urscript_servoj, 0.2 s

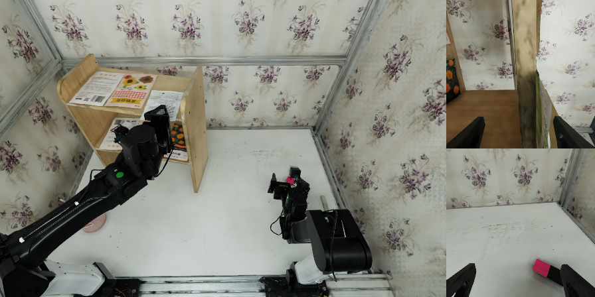R joints 2 88 12 63 8 3, 364 -319 117, 97 -11 -20, -12 -99 -2, 90. L joints -41 78 76 -2 -38 -91, 380 106 413, 100 -5 -6, 6 -5 100, 73. Camera -132 -58 884, 64 -2 -76, -1 -100 1
servoj([0.0270, 1.5354, 0.2157, 1.0987, 0.1313, 0.0546]) # right
rq_move(0) # right
servoj([-0.7166, 1.3653, 1.3201, -0.0423, -0.6639, -1.5810]) # left
rq_move(46) # left

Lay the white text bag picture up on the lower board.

servoj([-0.7361, 1.3213, 1.3037, -0.0127, -0.6834, -1.5871]) # left
rq_move(45) # left
